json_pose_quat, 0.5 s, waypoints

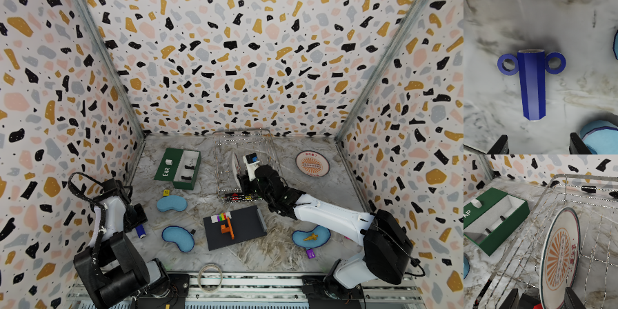R 347 15 204, 75 49 -44, 49 -86 -12, 37. L 186 425 86, 8 5 -100, 57 -82 1, 48. Camera -110 67 870, 64 -1 -77, 1 -100 2
{"right": {"position": [0.347, 0.015, 0.204], "rotation": [0.184, -0.828, -0.186, -0.496], "gripper": 0.037}, "left": {"position": [0.186, 0.425, 0.086], "rotation": [0.011, -0.953, -0.300, -0.044], "gripper": 0.048}}

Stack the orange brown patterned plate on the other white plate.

{"right": {"position": [0.346, 0.018, 0.191], "rotation": [0.180, -0.842, -0.181, -0.476]}}
